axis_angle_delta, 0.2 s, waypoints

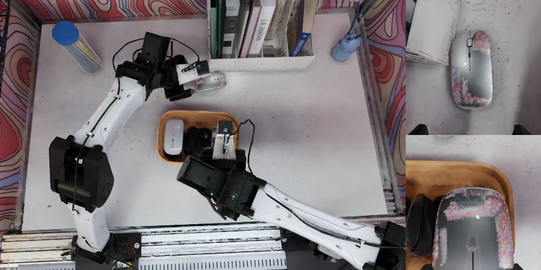R 242 -36 140, 58 -5 -81, -7 -100 0, 56. L 473 43 89, 26 -55 -79, -97 -15 -21, 69. Camera 131 17 834, 22 -1 -97, -4 -100 0

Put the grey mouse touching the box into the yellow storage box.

right position: 0.5 1.7 -0.2; rotation: 0.05 0.93 0.37 0.2; gripper: 1.4
left position: 0.0 0.1 0.0; rotation: 0.69 0.53 0.49 0.2; gripper: 7.1
